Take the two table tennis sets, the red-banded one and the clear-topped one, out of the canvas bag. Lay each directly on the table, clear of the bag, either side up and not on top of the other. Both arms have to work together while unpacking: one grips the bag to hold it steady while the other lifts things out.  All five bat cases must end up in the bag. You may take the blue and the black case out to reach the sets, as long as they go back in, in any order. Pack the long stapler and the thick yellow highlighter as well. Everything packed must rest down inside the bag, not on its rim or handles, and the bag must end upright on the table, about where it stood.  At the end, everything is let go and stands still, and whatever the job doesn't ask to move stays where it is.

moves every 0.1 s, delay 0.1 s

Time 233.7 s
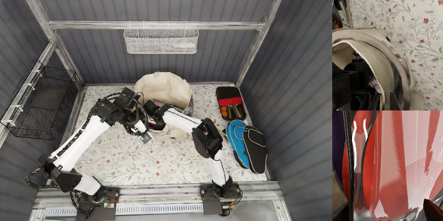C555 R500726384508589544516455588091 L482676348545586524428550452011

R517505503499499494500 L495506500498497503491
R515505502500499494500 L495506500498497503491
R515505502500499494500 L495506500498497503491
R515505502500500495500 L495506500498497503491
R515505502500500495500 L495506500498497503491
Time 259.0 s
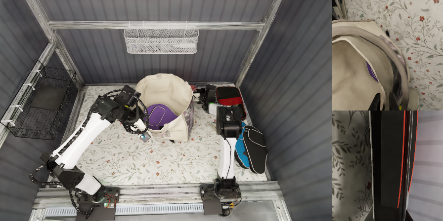C555 R556729448473544586499411545022 L480675348541588523427546450009

R490510496499495501490
R493509497499497501490
R496509498
R500508499
R503508500
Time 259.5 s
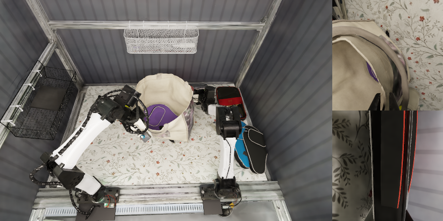C555 R553730447468542585498410544022 L480675348541588523427546450009

R503507500
R503507499
R503507499
R503506499497501499490
R503506499497501499490
R503506499
R503506499
R502506499
R502506499
R501506499
R502506499
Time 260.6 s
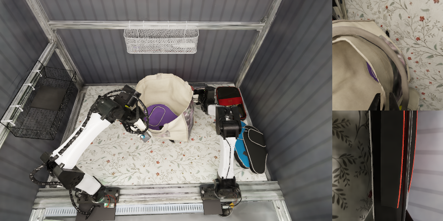C555 R553730448467541585498410543022 L480675348541588523427546450009

R501506499
R502506498
R501506498
R501506498
R501508498
R501511498
R501509497494501500531
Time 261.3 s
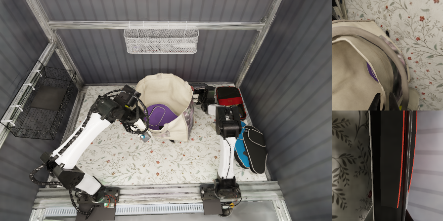C555 R553730448467542585497410543022 L480675348541588523427546450009

R500508496489500500531
R500510490483500500540
R500502488483500500527
R499496485486500500527
R499493483489500501514
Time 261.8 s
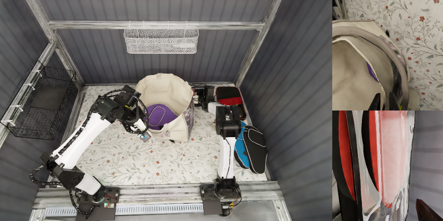C555 R553736445469557577497419558077 L480675348541588523427546450009

R500499475488500501507
R500501472488500501500
R499499472489499501500
R499496471489499501500
R499486473489499501505
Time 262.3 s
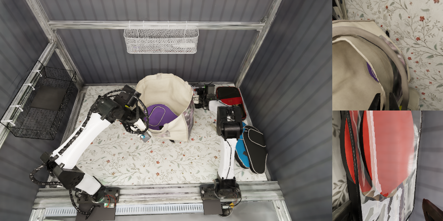C555 R554735440470565570496426567088 L480675348541588523427546450009

R498475476489499501505
R498460482492499501500
R498444490496499501500
R498431495
R498425496
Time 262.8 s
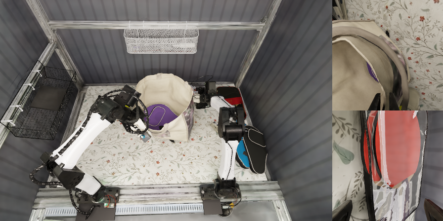C555 R554729435471573561496435576092 L480675348541588523427547450009

R498444495
R498466492
R498485490
R498490491
R498487494
